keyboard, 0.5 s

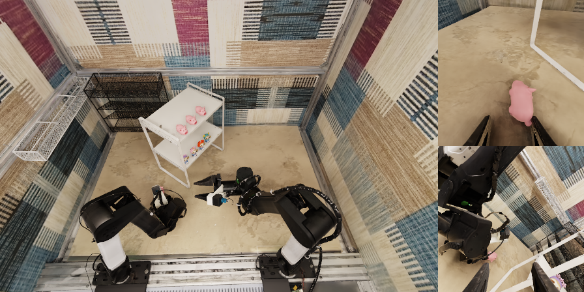R -88 695 349, -100 1 -5, -3 -75 66, 47. L -282 880 404, -41 41 81, 90 2 44, 42. Camera 898, -1 78 63, 100 1 0

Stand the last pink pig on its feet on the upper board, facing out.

L> a5 f6 w12
